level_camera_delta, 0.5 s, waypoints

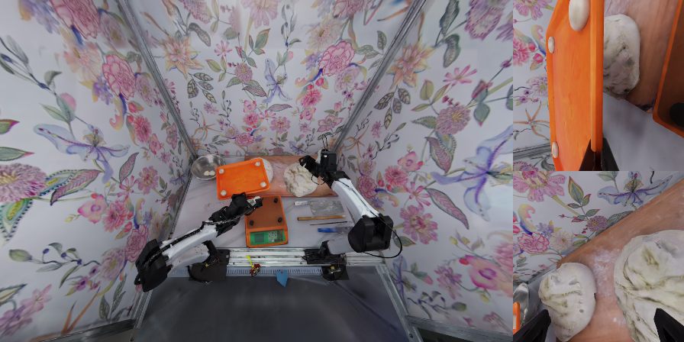R 293 636 568, -24 55 80, 78 60 -17, 92. L -71 700 400, 18 40 90, 15 89 -43, 3. Camera 893, 0 78 63, 100 0 0

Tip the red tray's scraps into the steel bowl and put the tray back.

R500500500500500500501 L458453600510507494497
